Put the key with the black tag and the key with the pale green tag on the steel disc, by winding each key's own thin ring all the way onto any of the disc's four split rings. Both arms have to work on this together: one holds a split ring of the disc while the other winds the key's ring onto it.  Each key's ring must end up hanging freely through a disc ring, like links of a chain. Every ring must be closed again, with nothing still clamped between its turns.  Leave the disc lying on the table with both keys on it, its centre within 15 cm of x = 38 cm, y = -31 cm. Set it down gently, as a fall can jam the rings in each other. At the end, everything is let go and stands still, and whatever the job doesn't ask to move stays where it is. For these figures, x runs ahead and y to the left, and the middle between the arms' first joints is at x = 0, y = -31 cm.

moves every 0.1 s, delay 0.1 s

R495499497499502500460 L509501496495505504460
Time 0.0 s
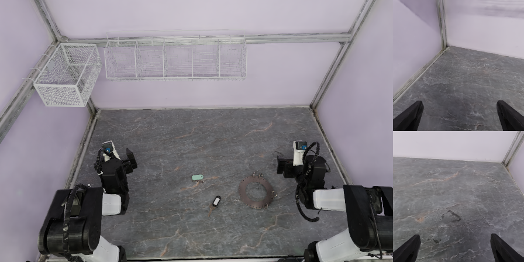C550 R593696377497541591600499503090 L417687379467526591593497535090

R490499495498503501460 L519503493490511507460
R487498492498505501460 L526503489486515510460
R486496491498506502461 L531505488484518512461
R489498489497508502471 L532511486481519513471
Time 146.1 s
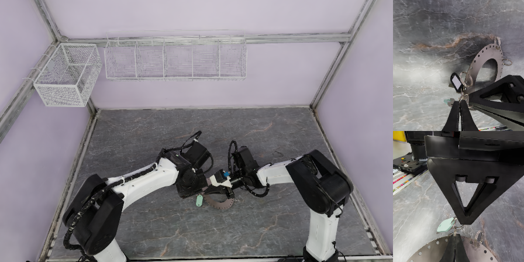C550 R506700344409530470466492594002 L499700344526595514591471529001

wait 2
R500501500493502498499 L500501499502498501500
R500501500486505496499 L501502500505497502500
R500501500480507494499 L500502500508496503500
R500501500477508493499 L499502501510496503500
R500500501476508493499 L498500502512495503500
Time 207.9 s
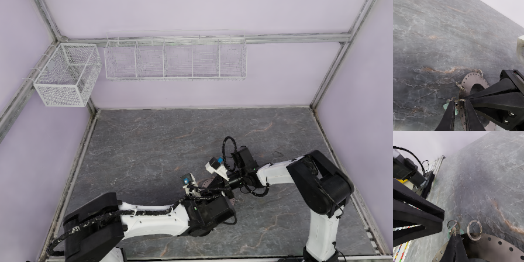C550 R506700343409530471491553584002 L500695343500562579589464528011

R501501498 L493498502500499504500
R501501498 L493498502500499504500
R501501498 L493498502501498504500
R501501498 L494498502501498503500
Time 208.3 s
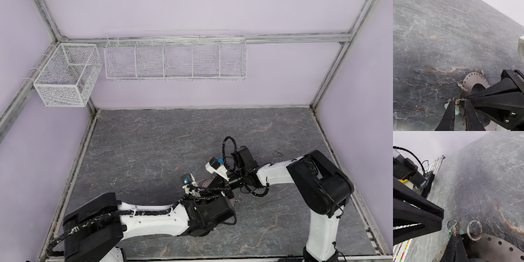C550 R506700343409530471491553584002 L500695342500562578590465528011

R501501498 L495498503
R501501498 L496499503
R501501498 L497499502
L498499502
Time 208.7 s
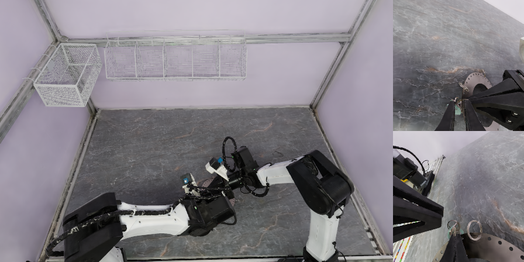C550 R507701343409530471491553584002 L499695342498562578590467528011

L499499502
hold
hold
hold
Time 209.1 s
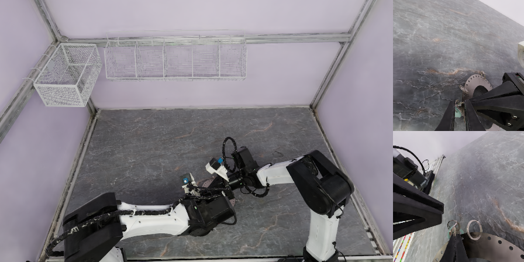C550 R507701343409530471491553584002 L499694343498561579590467528011

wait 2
R500499500506498502499 L500501499495505496500
R500499500511497504499 L500502499490509492500
R500499500516495505499 L500503497485513488500
R499499501519494506499 L502505494483516487500
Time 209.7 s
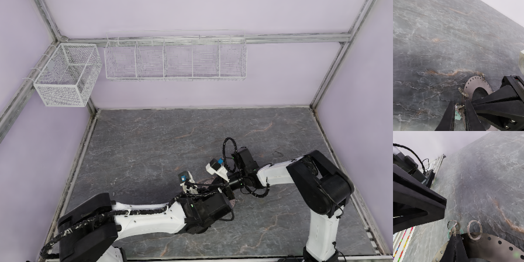C550 R507701342409530471488547587002 L497692344505566575588461528011

R498497502521493507499 L505509491481519487500
R498497502522493507499 L508511490481521487500
R498497502522493507499 L509511489480522486500
R498497502522493507499 L510510488481523485500
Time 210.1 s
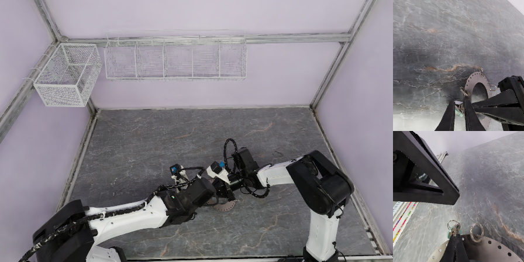C550 R507701342409530471481533593002 L495694345519575564586456526011

R499497502522492507499 L511509488481523484500
R499497502522492507499 L512509487482524483500
R498497502522492507499 L514508487482524482500
R498498503521493507499 L515507486482524482500
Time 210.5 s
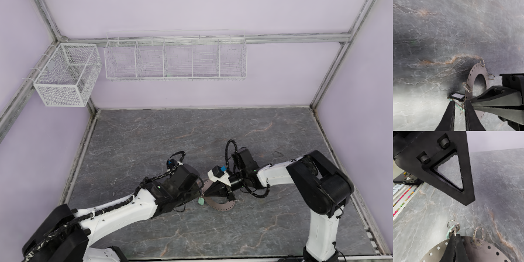C550 R507700342410530470473513595002 L495696346537580547582448524011

R498498503521493507499 L516506486483524481500
R498497503521493507499 L516507486483525481500
R498497503522492507499 L516505488483524481500
R498498503522492507499 L517501489484524480500
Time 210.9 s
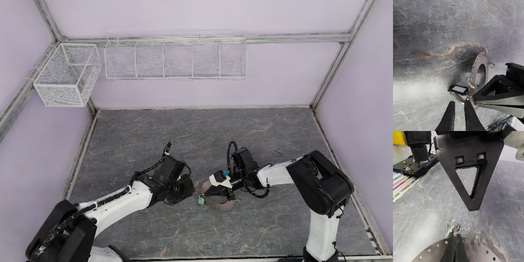C550 R506700342410531470466494594002 L495700345553581526578441523011

R498497503516494505499 L517496489489520483500
R498498504510497504499 L515494487493515487500
R498497504506498502499 L513493486497511491500
R498497504504499502499 L511494490498508493500
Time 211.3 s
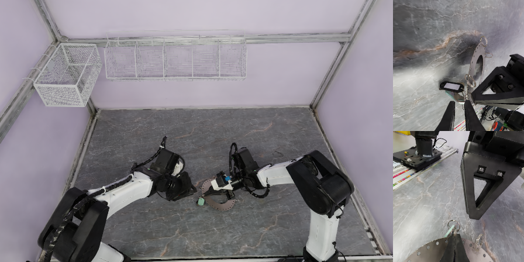C550 R506700342410531469463482591002 L497701344563577513574436520011

R498498504503499501499 L510494492499507494500
R498498504 L508495494499506494500
R498498504 L507496495499505495500
R499499502 L505497496499503497500
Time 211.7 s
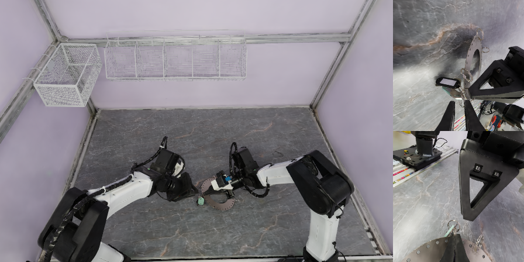C550 R506699343410531470462479590002 L498700342566574510572433517011

L504499498
hold
hold
hold
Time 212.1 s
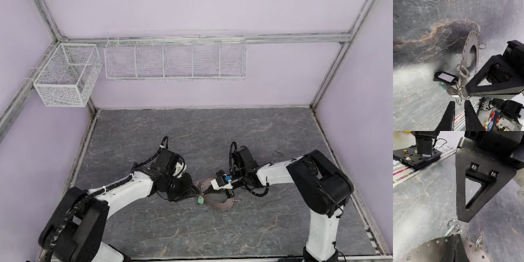C550 R506699343410531469462479590002 L499699342567573508572432517011

hold
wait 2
L501501501499504497500
L502502501497508494500
L504502500497507494500
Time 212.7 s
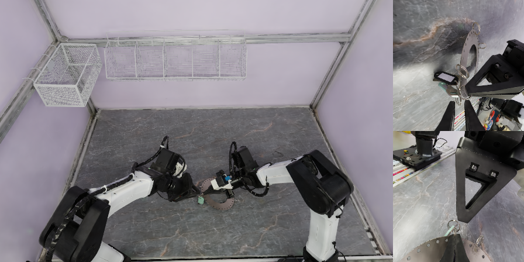C550 R506699343410531469462480590002 L500700342569572505571431515011

L503502498498505496500
L504501495499503498500
L504501497
L503502498
